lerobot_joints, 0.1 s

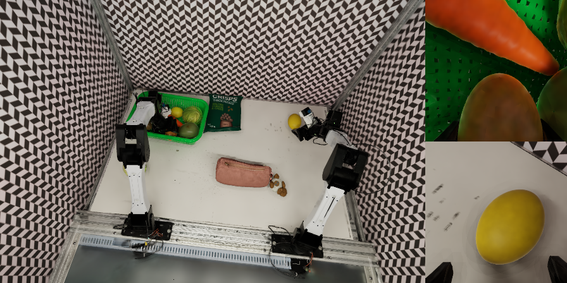R joints -15 127 92 -17 -34 -44, 549 -355 54, 62 40 -68, 62 -78 10, 84. L joints 5 128 105 -62 20 0, 453 292 41, 9 -32 -94, 6 -94 33, 65. Camera -129 42 978, 51 3 -86, 10 -99 2
{"right_j1.pos": -15.1, "right_j2.pos": 127.2, "right_j3.pos": 91.7, "right_j4.pos": -16.9, "right_j5.pos": -33.9, "right_j6.pos": -44.3, "right_grip.pos": 90, "left_j1.pos": 5.3, "left_j2.pos": 128.2, "left_j3.pos": 104.6, "left_j4.pos": -61.8, "left_j5.pos": 19.6, "left_j6.pos": 0.1, "left_grip.pos": 69}

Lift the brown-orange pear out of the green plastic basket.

{"right_j1.pos": -14.9, "right_j2.pos": 123.2, "right_j3.pos": 92.3, "right_j4.pos": -14.3, "right_j5.pos": -36.1, "right_j6.pos": -44.8, "right_grip.pos": 90, "left_j1.pos": 5.4, "left_j2.pos": 127.6, "left_j3.pos": 104.4, "left_j4.pos": -61.9, "left_j5.pos": 19.6, "left_j6.pos": 0.5, "left_grip.pos": 68}
